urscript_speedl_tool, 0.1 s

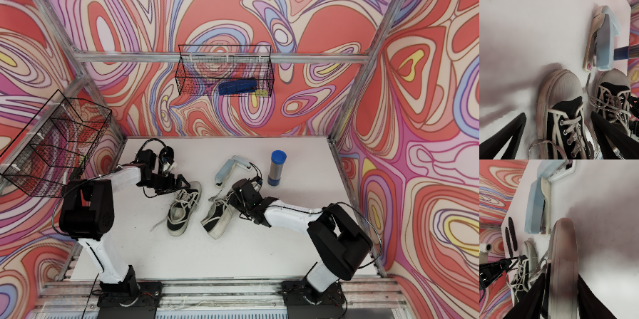R -14 789 436, -36 72 59, 72 62 -32, 39. L -254 815 503, 60 77 22, 80 -59 -14, 92. Camera 873, 0 78 63, 100 0 0

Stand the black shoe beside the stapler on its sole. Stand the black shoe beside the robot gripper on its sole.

speedl(in_tool([-0.004, 0.021, 0.018, 0.00, 0.00, 0.00]), a=5) # right
rq_move(255) # right
speedl(in_tool([0.035, 0.049, -0.125, 0.44, 0.00, 0.16]), a=5) # left
rq_move(2) # left
